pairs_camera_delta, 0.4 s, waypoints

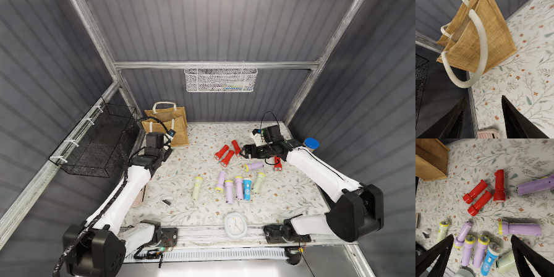R 220 80 738, -40 20 90, 92 6 39, 91. L -240 42 713, -19 -20 96, 79 55 27, 55. Camera 796, 0 -63 -78

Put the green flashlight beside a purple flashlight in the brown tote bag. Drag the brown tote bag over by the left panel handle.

R: position x=-75 y=+18 z=-36 rotation rx=-25.9 ry=-3.3 rz=-5.7 | L: position x=+19 y=-50 z=-9 rotation rx=-20.3 ry=+2.2 rz=+20.0 grip=-1
